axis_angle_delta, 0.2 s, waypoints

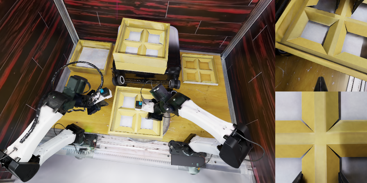R 144 -67 136, 1 48 -88, 100 -3 -1, 46. L 149 147 210, 24 -66 -71, -94 -34 0, 0. Camera -132 -25 914, 46 3 -89, 8 -100 1

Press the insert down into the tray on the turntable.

right position: 0.0 0.0 0.0; gripper: 5.8
left position: 0.0 0.0 0.0; rotation: -0.51 -0.85 -0.12 0.1
